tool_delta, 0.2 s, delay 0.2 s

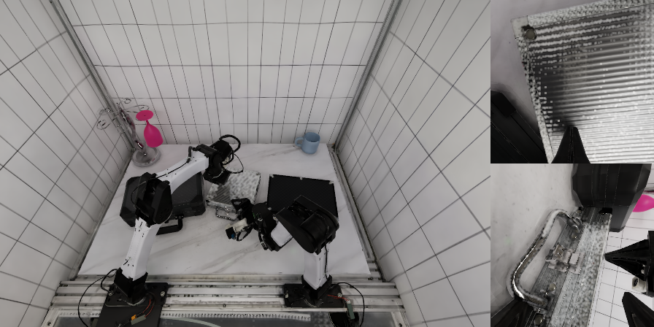R -44 828 460, -65 38 66, -27 -93 27, 92. L -127 802 585, 4 97 22, 92 5 -40, 0. Camera 881, -1 76 66, 100 1 0

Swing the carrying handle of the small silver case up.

R501505504499500501501 L495502526496497499500
